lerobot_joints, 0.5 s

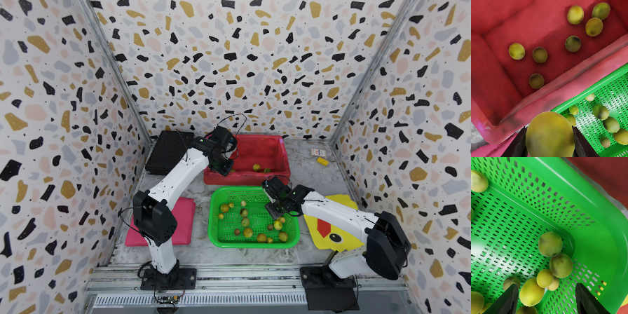R joints 43 83 56 -45 13 11, 251 -126 107, 36 1 -93, 50 -85 18, 55. L joints -29 105 105 -67 0 4, 373 98 223, 35 -20 -91, -53 -85 -2, 42. Camera -121 69 891, 64 -2 -77, -1 -100 2
{"right_j1.pos": 42.9, "right_j2.pos": 82.8, "right_j3.pos": 55.6, "right_j4.pos": -44.5, "right_j5.pos": 12.9, "right_j6.pos": 10.9, "right_grip.pos": 58, "left_j1.pos": -29.1, "left_j2.pos": 104.7, "left_j3.pos": 104.6, "left_j4.pos": -66.6, "left_j5.pos": 0.0, "left_j6.pos": 3.7, "left_grip.pos": 45}

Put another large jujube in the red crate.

{"right_j1.pos": 42.8, "right_j2.pos": 83.3, "right_j3.pos": 55.1, "right_j4.pos": -43.9, "right_j5.pos": 13.5, "right_j6.pos": 10.8, "right_grip.pos": 59, "left_j1.pos": -28.7, "left_j2.pos": 105.1, "left_j3.pos": 106.5, "left_j4.pos": -66.3, "left_j5.pos": -0.9, "left_j6.pos": 3.7, "left_grip.pos": 40}
